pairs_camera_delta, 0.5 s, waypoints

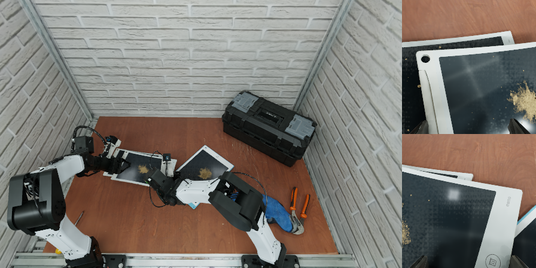R -156 176 926, -23 -18 96, 97 0 23, 70. L -349 131 945, 47 12 87, 87 11 -48, 71. Camera 891, 1 -64 -77

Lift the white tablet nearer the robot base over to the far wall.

R: position x=-27 y=-95 z=+16 rotation rx=+3.5 ry=-6.8 rz=+1.8 grip=+1 | L: position x=+41 y=-74 z=+38 rotation rx=+0.9 ry=+6.0 rz=+0.1 grip=-1
